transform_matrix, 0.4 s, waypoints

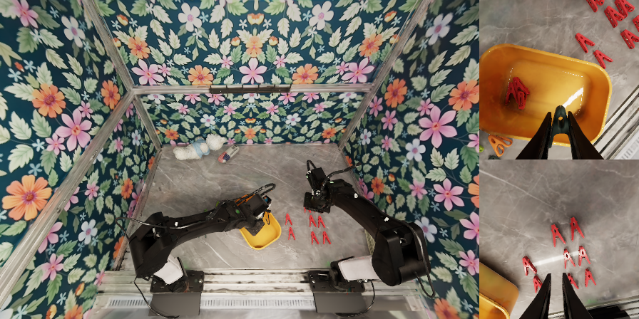R 268 -257 103, 19 -6 -98, -28 -96 0, 17. L 199 -4 108, 25 -34 -91, -73 -68 5, 22. Camera -109 54 904, 63 1 -77, 0 -100 -1
right matrix: 0.940 -0.282 0.190 0.268 -0.276 -0.959 -0.059 -0.257 0.199 0.003 -0.980 0.103; gripper: 0.017
left matrix: 0.631 -0.735 0.249 0.199 -0.653 -0.676 -0.340 -0.004 0.419 0.052 -0.907 0.108; gripper: 0.022

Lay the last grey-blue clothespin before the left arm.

right matrix: 0.940 -0.284 0.187 0.268 -0.278 -0.959 -0.058 -0.249 0.196 0.003 -0.981 0.103; gripper: 0.000
left matrix: 0.643 -0.722 0.257 0.199 -0.640 -0.690 -0.337 0.001 0.420 0.052 -0.906 0.113; gripper: 0.012
